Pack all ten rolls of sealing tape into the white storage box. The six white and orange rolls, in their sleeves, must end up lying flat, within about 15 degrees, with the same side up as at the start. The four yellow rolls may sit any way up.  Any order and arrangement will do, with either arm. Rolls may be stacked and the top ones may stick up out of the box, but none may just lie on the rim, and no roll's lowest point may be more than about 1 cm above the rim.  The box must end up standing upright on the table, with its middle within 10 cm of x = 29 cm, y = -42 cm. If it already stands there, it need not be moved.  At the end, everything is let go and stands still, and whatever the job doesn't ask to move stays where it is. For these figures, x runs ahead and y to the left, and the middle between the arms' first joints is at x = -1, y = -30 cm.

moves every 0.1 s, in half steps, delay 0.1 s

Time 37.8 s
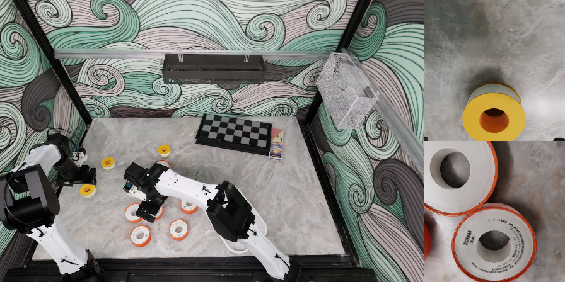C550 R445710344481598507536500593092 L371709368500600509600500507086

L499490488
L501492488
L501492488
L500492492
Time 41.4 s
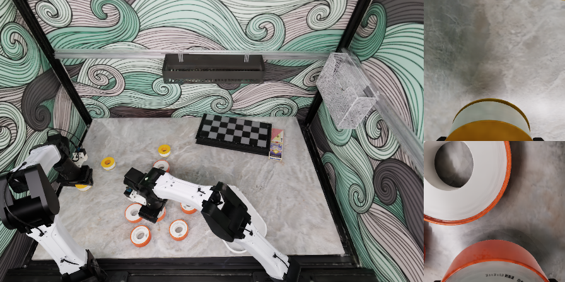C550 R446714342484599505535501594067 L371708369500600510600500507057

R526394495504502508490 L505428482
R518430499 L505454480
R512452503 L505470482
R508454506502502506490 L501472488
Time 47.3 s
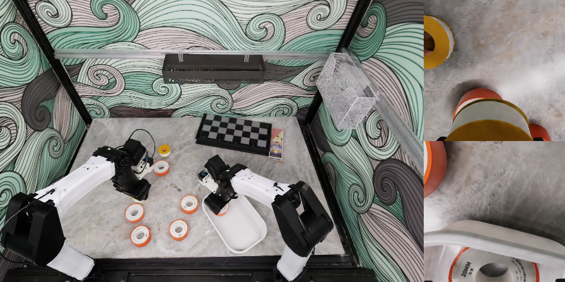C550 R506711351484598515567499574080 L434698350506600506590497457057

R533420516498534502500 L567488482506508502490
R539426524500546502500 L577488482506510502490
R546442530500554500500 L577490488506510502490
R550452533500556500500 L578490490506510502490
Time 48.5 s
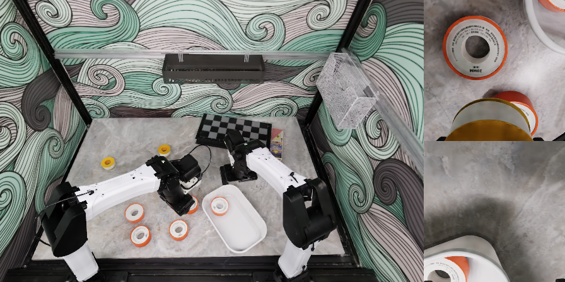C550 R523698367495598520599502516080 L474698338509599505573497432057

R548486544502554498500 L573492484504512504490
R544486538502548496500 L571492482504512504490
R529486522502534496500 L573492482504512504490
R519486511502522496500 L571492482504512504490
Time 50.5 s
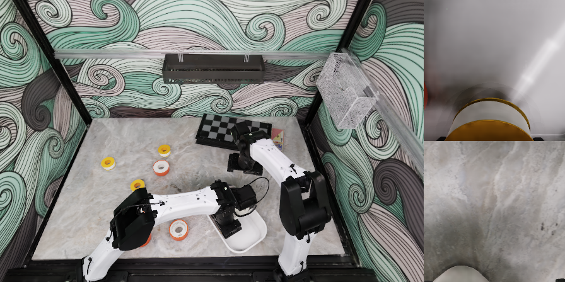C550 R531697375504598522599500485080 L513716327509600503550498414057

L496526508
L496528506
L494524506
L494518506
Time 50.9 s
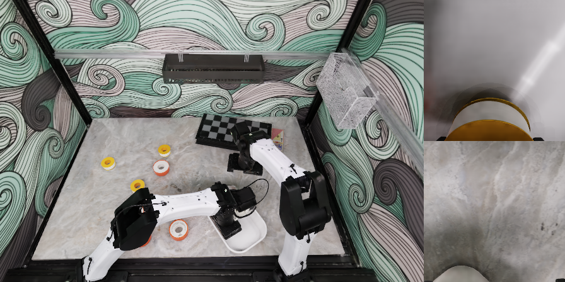C550 R531697375504598522599500485080 L513718327510599503550497414057

L494512506
L494510506
L494510504
L494508504502500504514
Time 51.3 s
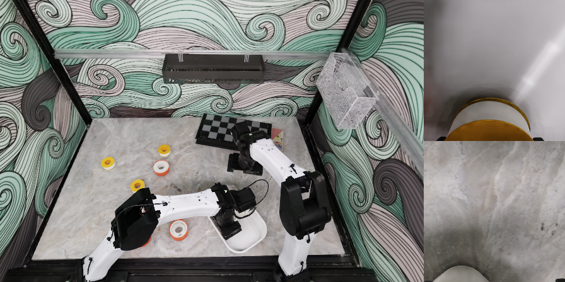C550 R531697375504598522599500485080 L513719327510599504550498414057

L494506504502500502510
L496504502500500502507
hold
hold
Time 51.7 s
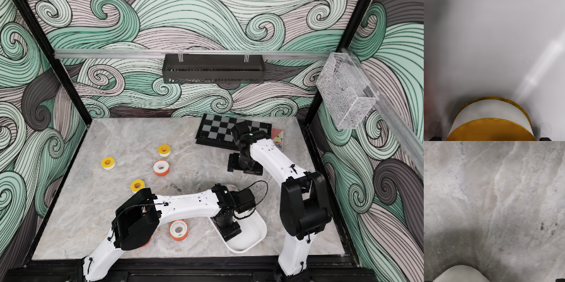C550 R531697375504598522599500485080 L512720327509600504550499414066

hold
hold
L502496502
L502498502
L502498502
L502496502
L502496502
L504496502
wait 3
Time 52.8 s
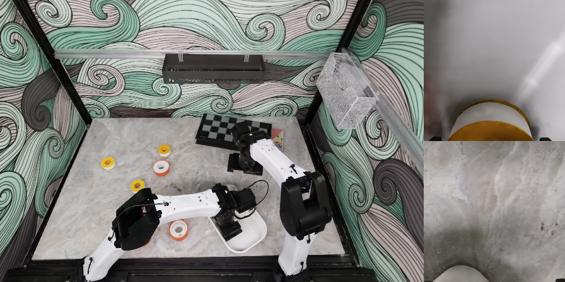C550 R531697375503597522599500485080 L513720328509599505550499413066

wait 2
L498484498
L498468498
L498440500
L496418500
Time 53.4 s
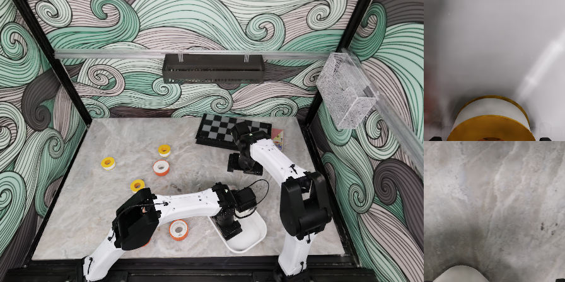C550 R531697375503597522599500485080 L513718328509600504550499413066

L494420498
L474418503500496498500
L454416508502494498500
L452420511502494496500
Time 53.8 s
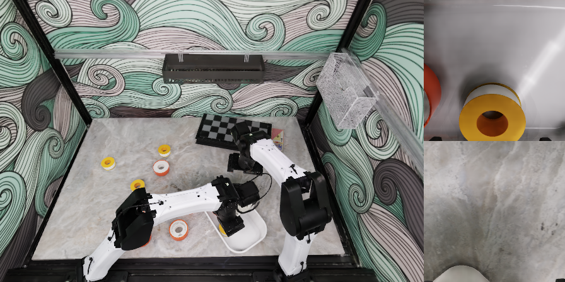C550 R531697375503597522599500485080 L513709328508600504551500414066

L439422519504494494517
L427436522504494492517
L413458527504494494510
L414468533506492492500
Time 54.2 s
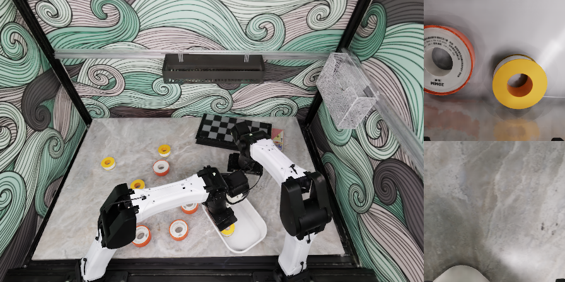C550 R531697375503597522599500485080 L501701332508600505555500416083

L424472534507494488500
L430474536509494485500
L432476536509496485500
L430478538511496483500
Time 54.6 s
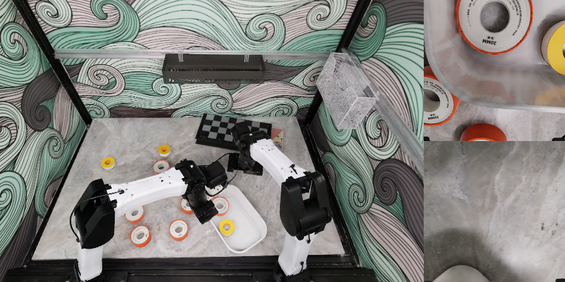C550 R531697375503597522599500485080 L487700338508599507560500420083

R482500493498490500512 L430482538511496485500
R463502486496480500512 L430484536511496485500
R441502475492466500507 L434486536511496485500
R422500466490456501500 L432492536511498485500
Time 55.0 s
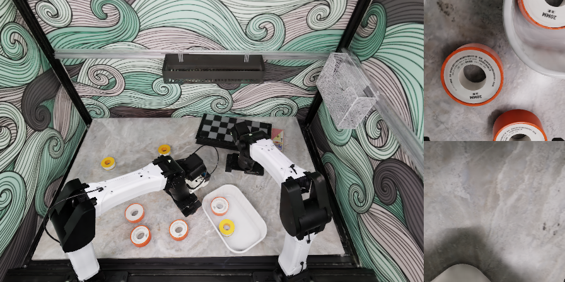C550 R529697374502598522599500489091 L475700343510599509563501423083

R412500461488450499500 L432496536509498485500
R412500463488448499500 L434498536511498485500
R414502464488450497500 L436498535511498485500
R416510464486450495500 L436498533511498485500
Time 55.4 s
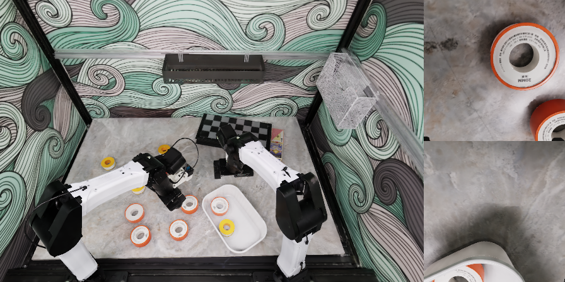C550 R515695368496598519599501516091 L460702350512598512568500426083

R416516460486450493500 L436498535513498485500
R416516460486448493500 L434500536513500485500
R418514458486448493500 L436502535513500485500
R418512460485448491500 L436500535513500487500
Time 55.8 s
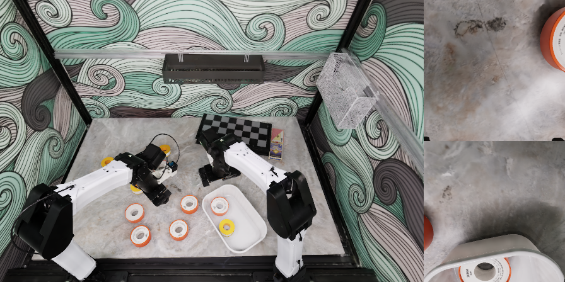C550 R504695364495599514593500537091 L448704355515598514571500430083

R420520458485450491500 L438500535513500487500
R420526458485448489500 L438500535515500487500
R428540456485450489500 L438500535515502487500
R436544461485454489500 L444500533515502489500
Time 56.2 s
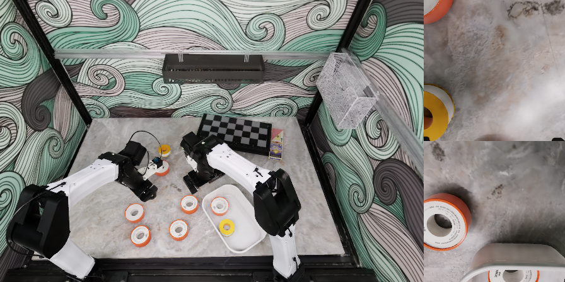C550 R490696359494599509581499559091 L435707360517597517575499433083

R454540468487464489500 L463496526513504489500
R463538476489468491500 L473496521512504491500
R469536480492472492500 L479498515510504491500
R471536480492476492500 L479502513510504491500
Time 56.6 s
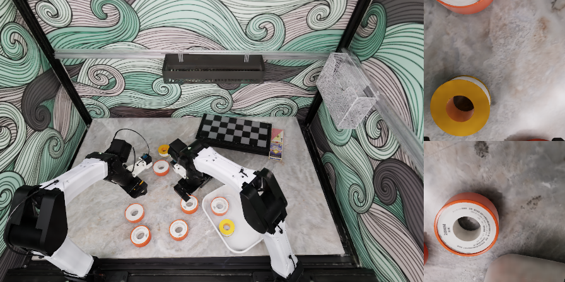C550 R483701356496600505569499573091 L426707365518596521576500435083

R471534482492478494500 L483504511508502494500
R475530485494482494500 L490506507506504494500
R479528487494484494500 L494504506506504494500
R479526487494486494500 L494506506504502494500
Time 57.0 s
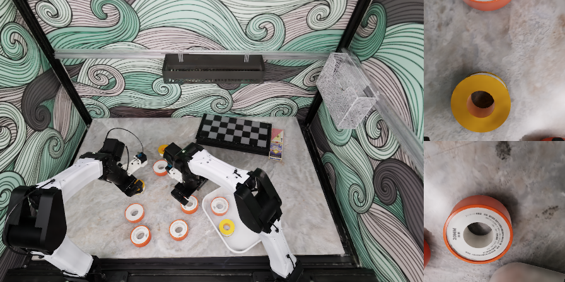C550 R480704354498600503561499579091 L422707367519595523576501435083

R479528487494486494500 L492506506504502494500
R481530487494486494500 L492506506504500494500
R483528487494488494500 L494504506504502494500
R485524489496490496500 L498502506506502494500
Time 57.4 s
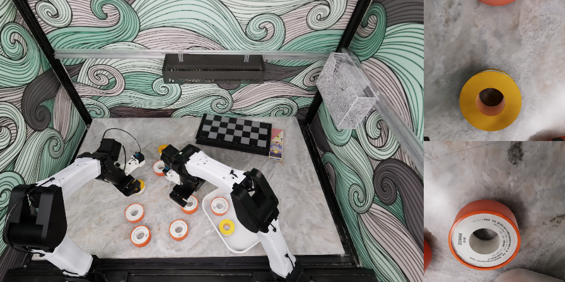C550 R478706353499600502557499582091 L419708368519595523577500436083

R485520491496492496500 L504500504506502494500
R488518493496494496500 L508498504506502494500
R490518493496496496500 L508500502504502494500
R490518493496496496500 L508500500504502494500
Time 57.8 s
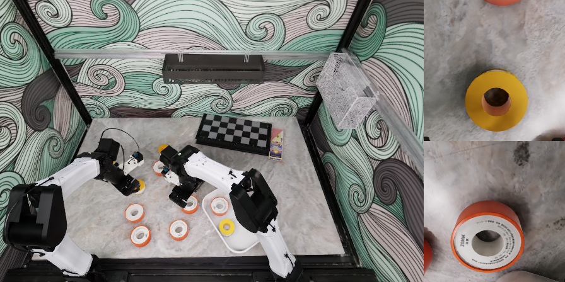C550 R478706353499600502556499583091 L419708368520595524577500436083

R490518493496496496500 L508500500504502494500
R492516492 L506500498
R496510494 L504498500
L502494502
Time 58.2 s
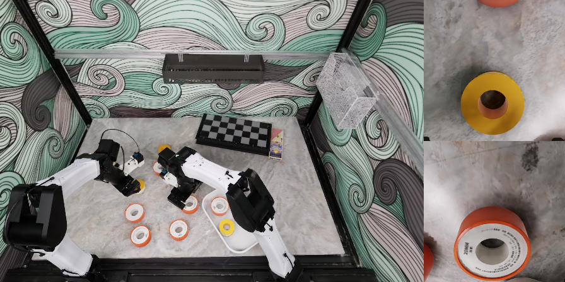C550 R477708353500600501554499584091 L419709368522595524576499435083

L502494502
R504498498 L500494500
R504500498 L500494500
L500494500
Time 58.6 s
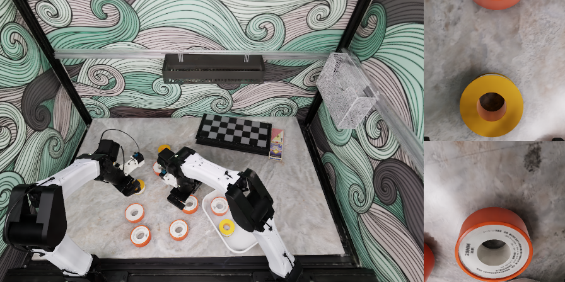C550 R476708352500600501554499584091 L420709368523594525576499435083

L500496500
hold
hold
hold
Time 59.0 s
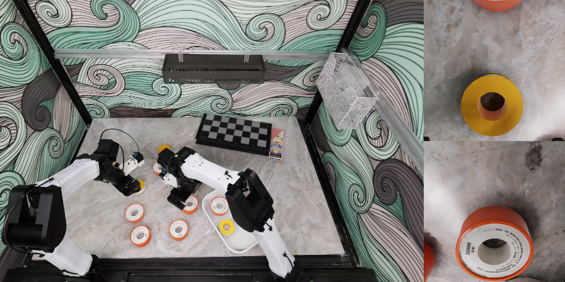C550 R476708352500600500554500584091 L420709368523594525576499435083

hold
R502522498 L504520506
R504544496 L511540513
R504564498 L515558519
R498568500 L517574521
R490556509 L517568519
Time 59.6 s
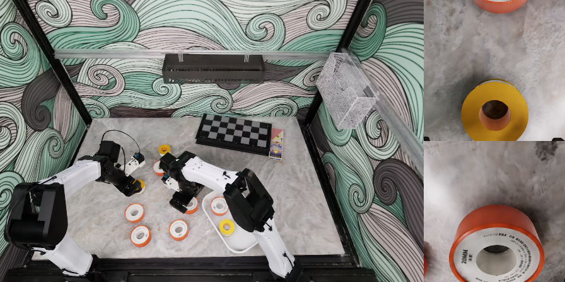C550 R478714351502600499554500584091 L420713370523594526576499435083

R488548509 L513554517
R490532509 L509532516
R492520506 L505520512
R494514504 L504518506
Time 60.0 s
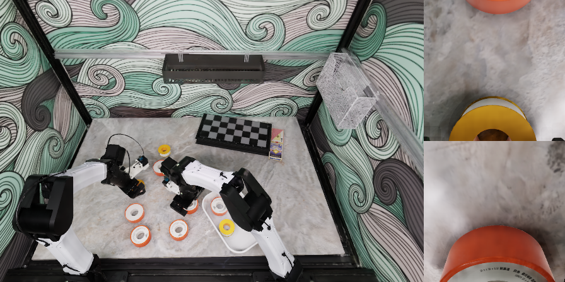C550 R477720352501600500554500584091 L422719372524593527576500435083

R498512502 L502518502
R500512500 L502518500
R500512498 L502520498494498502500
R500510498498500500467 L502516498496498502462
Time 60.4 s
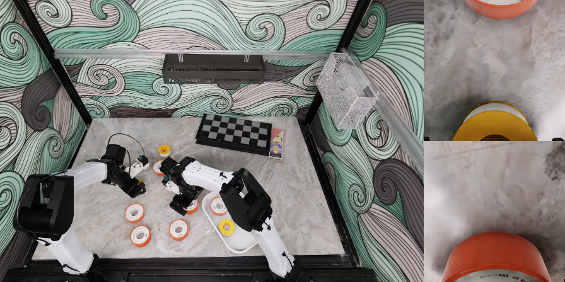C550 R477720352500600501554500584091 L422719372524593527576499435083

R500508498498500500467 L500508500498498502462
R500504500498500500482 L498502502500498502479
R500504500500500500491 L498500502500500502489
R500504498500500500491 L498500500500500502489
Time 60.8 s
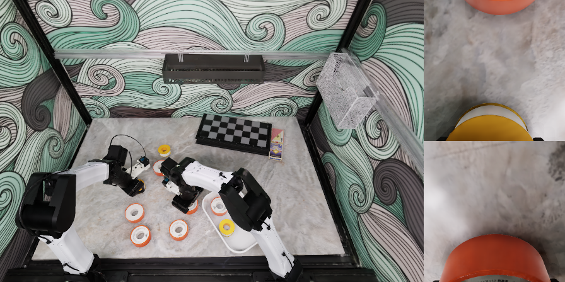C550 R477721352500600500554500584068 L423721372523594525576499435057

R502504500500500500491 L498500500500500502489
R502488498 L498484500
R504472498 L498470500
R502444498 L500440500
R502416498 L500414500
R498388502 L502388502
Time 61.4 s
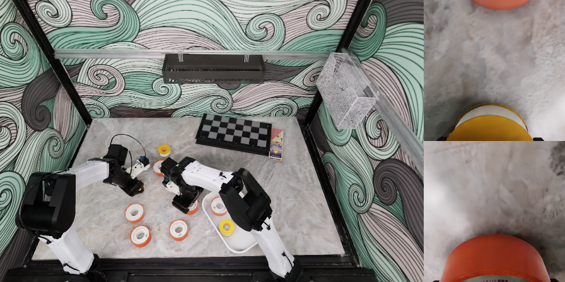C550 R477720351501600499554500584068 L422719371521595524576499436057

R500374502 L502374500
R506376498 L502386492
R512384493 L501404484
R516412491 L501438478
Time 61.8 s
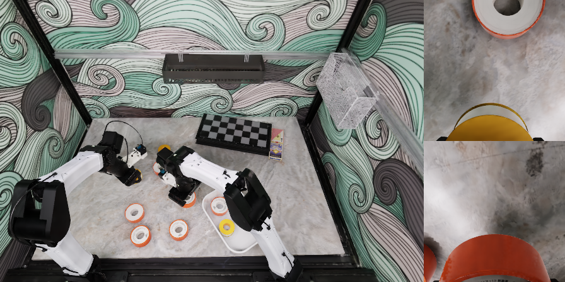C550 R475707353500600499554500584068 L422703374521594527577501436057

R514434491 L501462480
R512452493 L501474484
R508454496 L502474492
R504454500504500504490 L504472496
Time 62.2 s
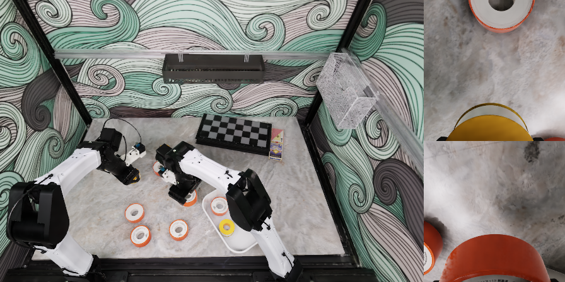C550 R477703351503600497554501584068 L422700372521595524577499436057

R502454502506500506490 L504472500
R500458504506500506490 L504474502506502498490
R500468502504500506490 L504480504506502498490
R500480502 L504490500
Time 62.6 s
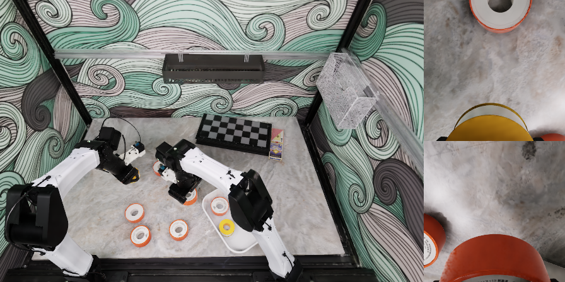C550 R477699351501600498554501584068 L422697372521595525577500436057

R500494502
hold
R498504500
R498504500
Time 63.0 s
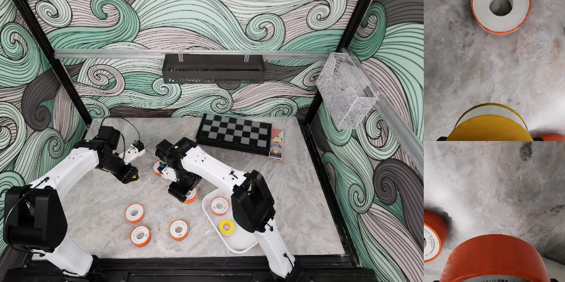C550 R477697351500600500554500584068 L422696372521594526576500436057

R498504500
R498504500
R500504500
R500504500
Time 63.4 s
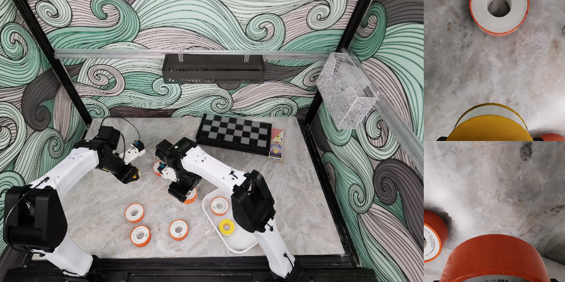C550 R477697351500600500554500584068 L422696372522594526576500435057

R500504502
R500504500
R516504491500502498490 L498502500
R533504480500504498490
R556502467500508500490
R566492464504512502490
R568486468506514506490
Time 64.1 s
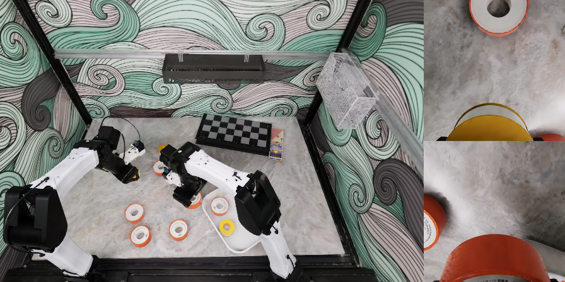C550 R483699346503600497554501584068 L422696372522594526576500435057

R567488472506516506490
R569496470506516504490
R568500468504516502490
R570502466504516502490
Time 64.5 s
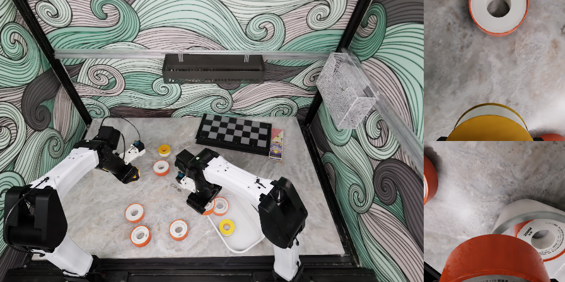C550 R495697340501600498559501581068 L422696372522594526576500435057

R570500468504516502490
R572502466504516502490
R572502466502516502490
R574506464502516500490
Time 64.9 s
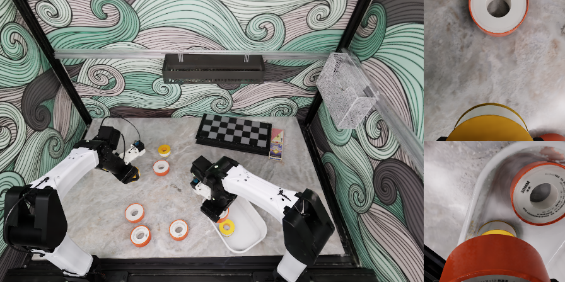C550 R508696332500600499564501577068 L422696372522594526576500435057

R574508464502516500490
R572516462502516500490
R572522462502514500490
R568536466500514498490
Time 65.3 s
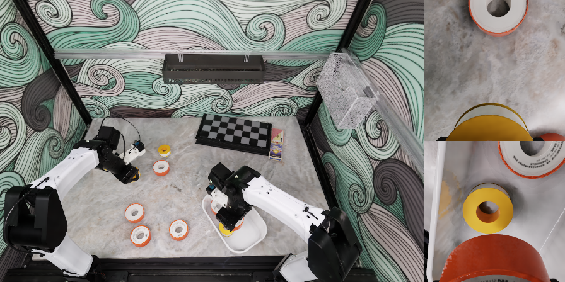C550 R519697326499600500568500573068 L422696372522594526576500435057

R562548469500514498490
R545566480500510498490
R529578488502506500490
R510582501 L520502495500502500490
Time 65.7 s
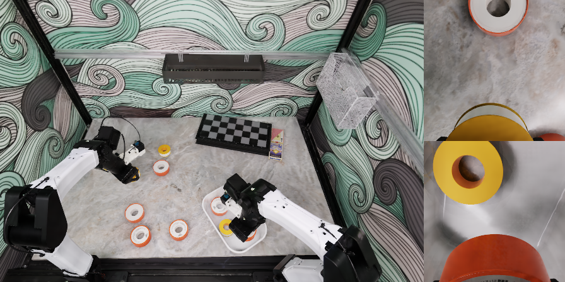C550 R529706319501600498573501568068 L422696372522594526576500435057

R501582510 L541500488500506500490
R493566516 L565500481500510500490
R495558514 L577496478500512500490
R497536512 L577494478502510500490
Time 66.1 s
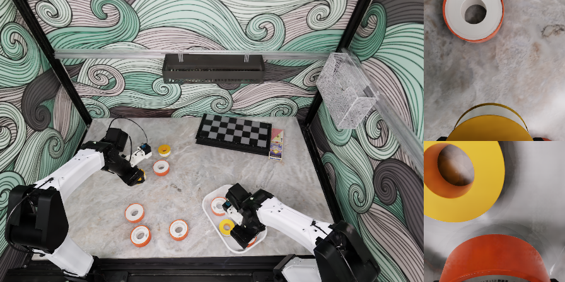C550 R530715319500600499573501568068 L430698369524594523571499430057

R499522510 L575492478502508500490
R500514506 L573492478502506502490
R504512502 L573490480502506502490
R506514498498502496514 L573492482504506502490
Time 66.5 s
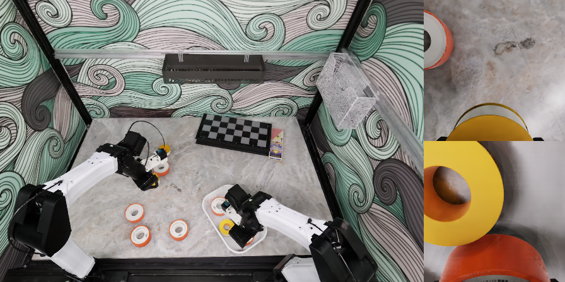C550 R529717321498600502573500568068 L444698364527594519564498423057

R508514496496502494513 L573490486504506502490
R508512496496502496510 L576490492504506502490
R508506498 L578490494504506502490
R506486500 L580494496504506502490
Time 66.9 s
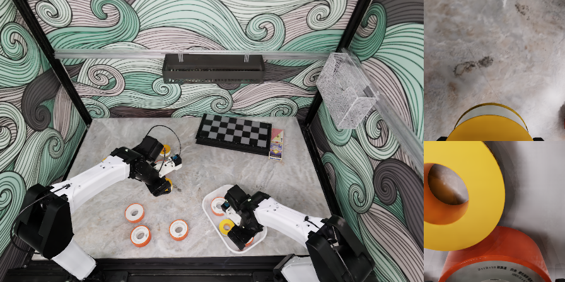C550 R529719321499600500574501567079 L459697358529594517556498417057

R504470500 L580498492502506502490
R502440498 L576498494504506502490
R500412502 L574496496504504502490
R500416502 L554496503504502502490
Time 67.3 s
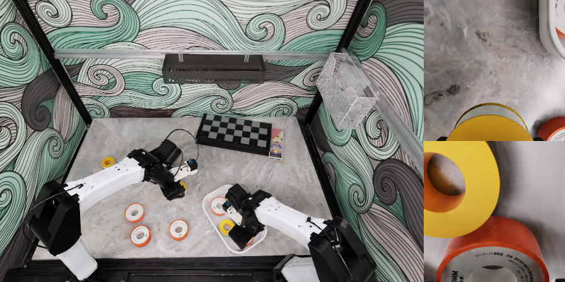C550 R529715321499600500574501567079 L470697355530594514549497413057

R522420499502506500500 L554496503504502502490
R542426494500514498500 L558498501504502504490
R544434496500516498500 L550498503502502504490
R552442501502518502500 L560500497502504504490
